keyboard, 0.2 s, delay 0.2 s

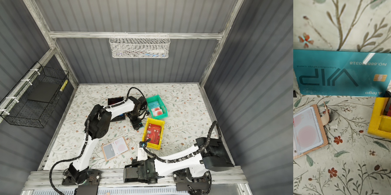R -47 788 206, -28 77 57, 96 26 13, 0. L -87 858 462, -6 100 -3, 47 0 -88, 95. Camera 871, 0 77 64, 100 0 0

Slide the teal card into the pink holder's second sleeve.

L> r2
